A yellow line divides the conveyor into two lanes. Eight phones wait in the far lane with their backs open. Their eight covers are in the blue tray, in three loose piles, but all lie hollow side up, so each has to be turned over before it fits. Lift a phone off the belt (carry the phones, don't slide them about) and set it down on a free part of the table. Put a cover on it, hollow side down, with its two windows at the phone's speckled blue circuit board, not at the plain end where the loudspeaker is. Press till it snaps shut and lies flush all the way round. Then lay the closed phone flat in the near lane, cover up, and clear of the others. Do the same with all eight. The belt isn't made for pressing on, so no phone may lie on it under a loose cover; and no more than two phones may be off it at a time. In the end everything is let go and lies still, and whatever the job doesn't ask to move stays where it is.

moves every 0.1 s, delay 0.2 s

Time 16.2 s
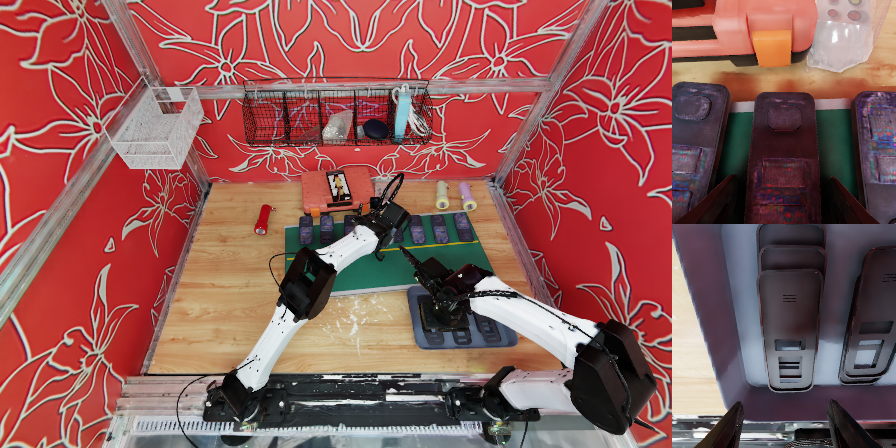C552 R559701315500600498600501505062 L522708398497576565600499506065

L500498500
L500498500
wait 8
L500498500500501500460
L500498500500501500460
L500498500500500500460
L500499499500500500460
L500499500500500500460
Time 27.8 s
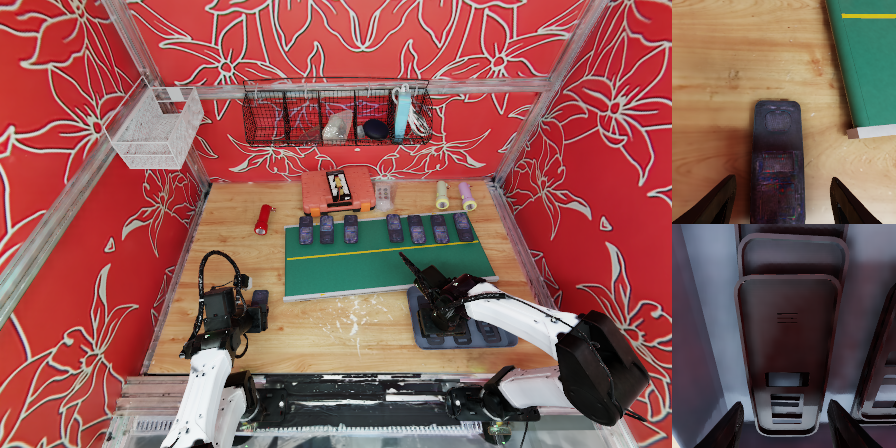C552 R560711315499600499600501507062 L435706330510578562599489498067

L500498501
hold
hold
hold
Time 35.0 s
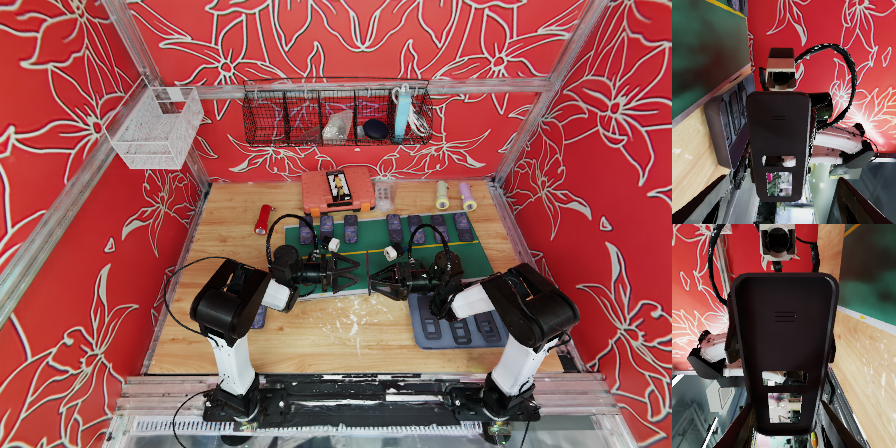C552 R515679338400499498499600500046 L508679344600500501500400502076

L510500499
L509499501
L509498502
L509498503501500499500
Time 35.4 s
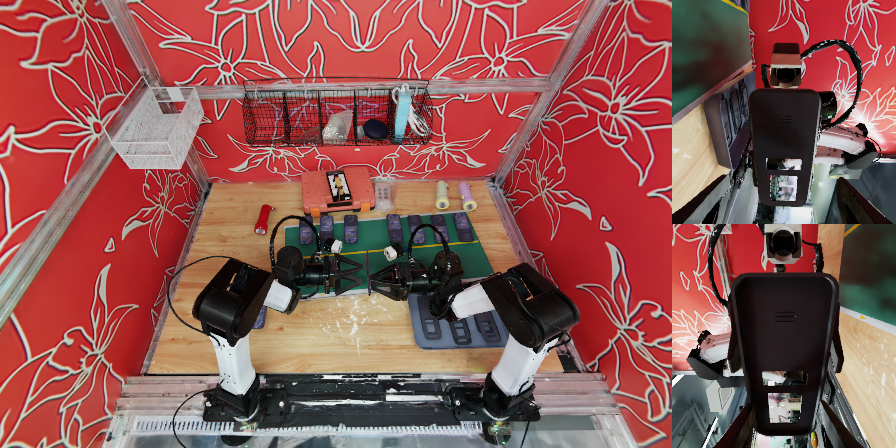C552 R515679338400499498499600500046 L510680343600500500500400503076

L510498503
L510496504
L510493504503500499500
L508492504503500499500
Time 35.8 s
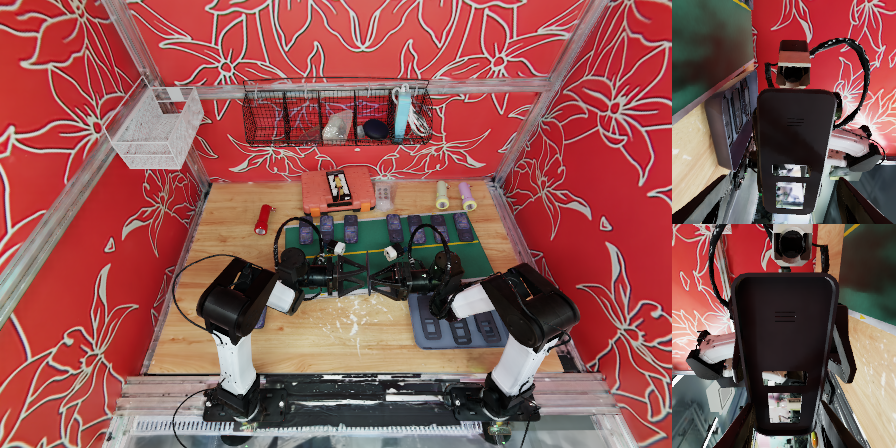C552 R515679338400500498500600499046 L513682342600501500501400505076

L505493504503500499500
L504494504
L503495504
L503494504
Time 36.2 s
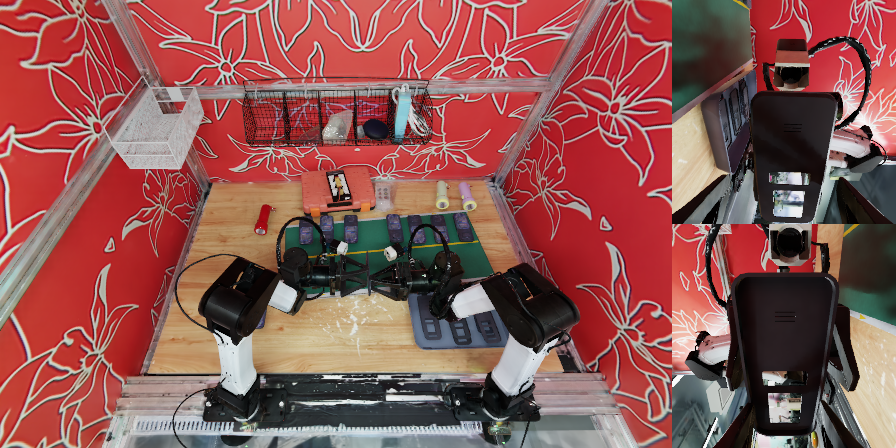C552 R515679338400500498500600499046 L514681342600500499500400504076

L503494504
L503496503
L502498501
hold
hold
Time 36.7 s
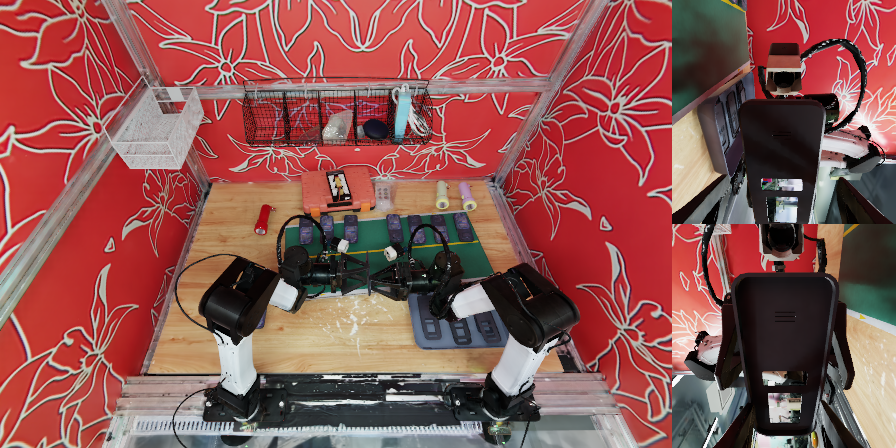C552 R515679338400500498500600499046 L514680343600499500499400503076

hold
hold
hold
L500499500500500500460
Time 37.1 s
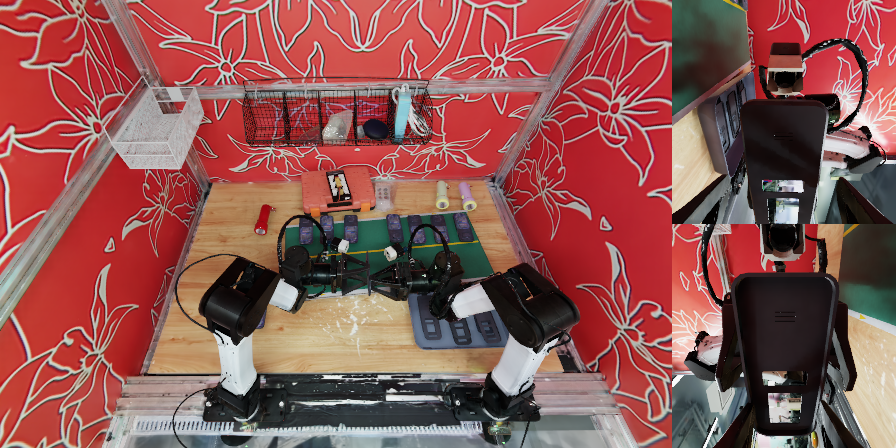C552 R515679338400500498500600499046 L515680343600500500500400503076

L500499500500500500460
L500499500500500500460
L500499500500500500460
L500499500500500500460
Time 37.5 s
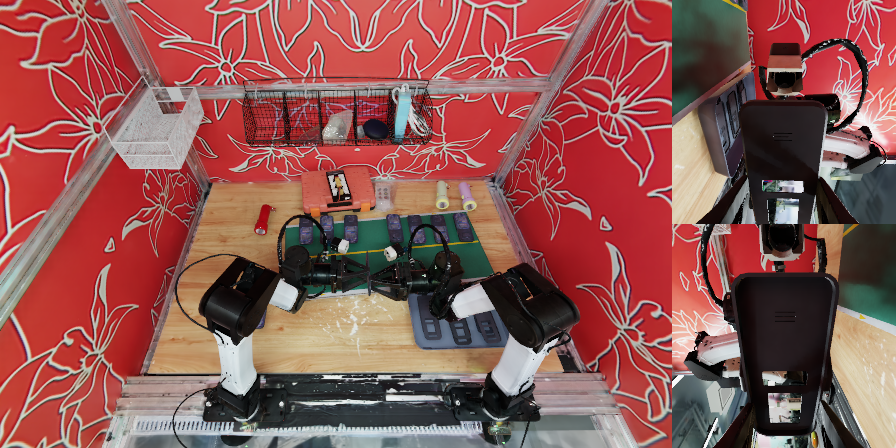C552 R515679338400500498500600499046 L515680343600500500500400503047

L500499500500500500460
R500500500500500500524
R500500500500500500524
R500500500500500500522
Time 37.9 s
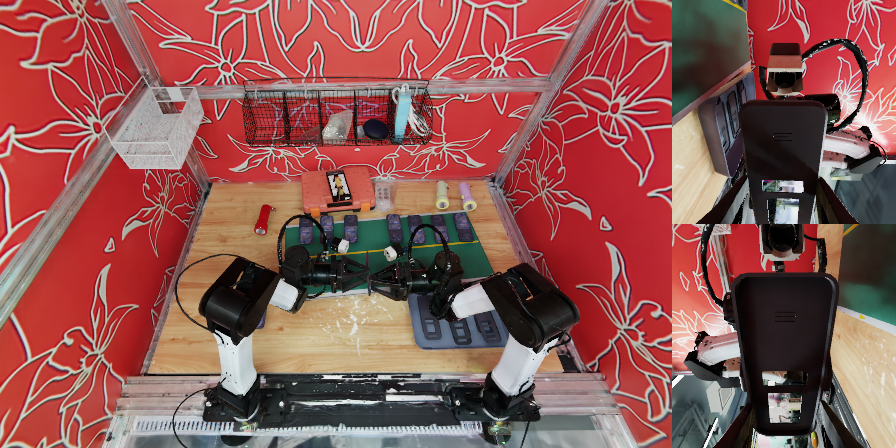C552 R515679338400500498500600499047 L515680343600500500500400503047

L500498500
L500497500
L500497500
R509500501 L491498500
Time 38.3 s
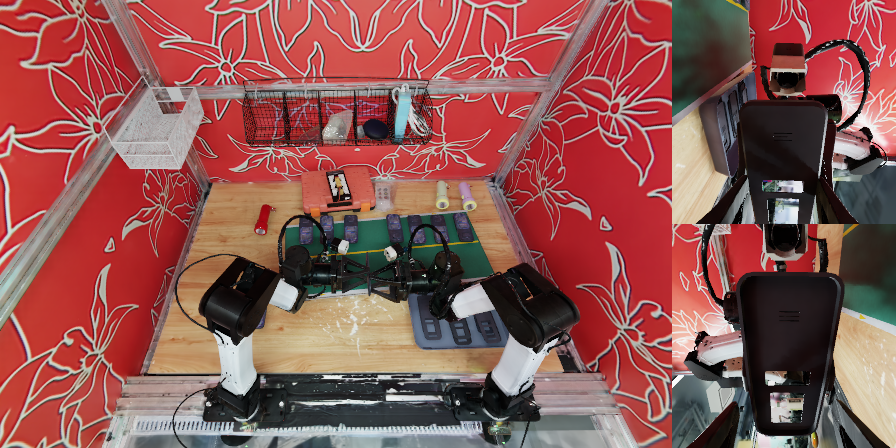C552 R515679338400500498500600499068 L515681343600500500500400504047

R517500502 L482499500
R526502508500500499500 L474501498501500502490
R532503513500500498500 L469503495501501504490
R532503515502500491500 L469506490501502512490
R529502515504500485500 L470511488499503519490
R530499517505500482500 L465518485497504525490
